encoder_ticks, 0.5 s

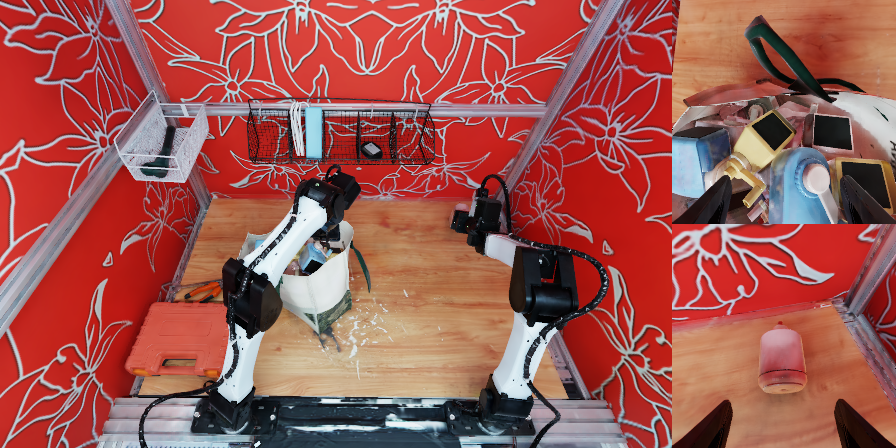R joints -6 118 76 10 6 3, 563 -379 111, 83 -18 -52, -21 -98 0, 73. L joints -31 120 127 -85 -28 -34, 405 134 216, 38 30 -87, 15 -95 -27, 77. Camera -135 67 880, 65 0 -76, 0 -100 0
1981,3386,2910,2158,2113,2081,73,1698,3419,3494,1080,1732,1662,77

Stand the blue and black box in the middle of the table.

1981,3386,2910,2158,2113,2081,74,1767,3153,3185,1236,1754,1748,76
